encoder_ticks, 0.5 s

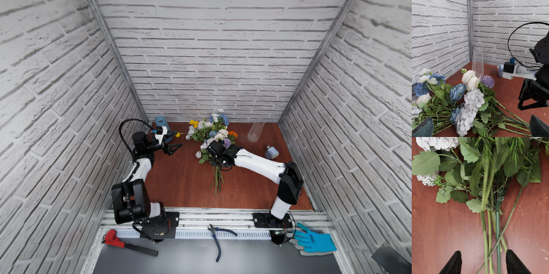R joints 53 101 85 -54 16 52, 284 -11 141, 40 9 -91, -2 -99 -11, 38. L joints 15 79 46 30 81 2, 338 217 289, 40 -92 -1, -92 -40 3, 90. Camera -131 64 894, 63 0 -78, 1 -100 1
2648,3199,3017,1436,2225,2638,38,2214,2943,2569,2390,2967,2065,90

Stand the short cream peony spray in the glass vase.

2616,3270,2949,1584,2207,2604,37,2214,2943,2569,2389,2967,2065,90
